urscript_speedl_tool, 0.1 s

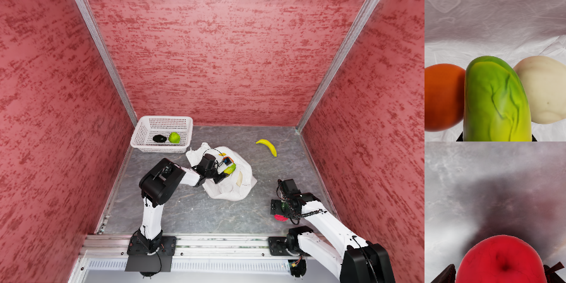R 347 857 270, 4 99 17, 98 0 -20, 73. L 89 841 478, 73 57 38, 42 6 -90, 37. Camera 883, 1 77 64, 100 -1 0

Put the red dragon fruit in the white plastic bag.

speedl(in_tool([0.002, 0.004, 0.001, 0.00, 0.00, 0.00]), a=5) # right
rq_move(168) # right
speedl(in_tool([-0.003, 0.001, -0.004, -0.01, -0.01, -0.02]), a=5) # left
rq_move(255) # left
